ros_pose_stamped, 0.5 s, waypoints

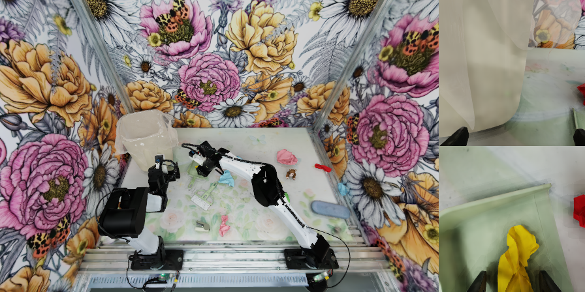R 423 153 19, 26 42 -87, 84 -54 0, 46. L 395 319 113, 96 6 -27, 6 -100 2, 94. Camera -128 56 880, 64 0 -77, 0 -100 -1
right_pose: {position: {x: 0.4227, y: 0.1528, z: 0.0195}, orientation: {x: -0.849, y: -0.464, z: -0.221, w: 0.124}}
right_gripper: {position: 0.0463}
left_pose: {position: {x: 0.3947, y: 0.3190, z: 0.1134}, orientation: {x: -0.796, y: -0.033, z: -0.604, w: 0.010}}
left_gripper: {position: 0.0937}

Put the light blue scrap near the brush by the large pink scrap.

right_pose: {position: {x: 0.4199, y: 0.1451, z: 0.0659}, orientation: {x: -0.850, y: -0.462, z: -0.220, w: 0.123}}
right_gripper: {position: 0.0478}
left_pose: {position: {x: 0.3947, y: 0.3190, z: 0.1134}, orientation: {x: -0.796, y: -0.032, z: -0.604, w: 0.010}}
left_gripper: {position: 0.0938}
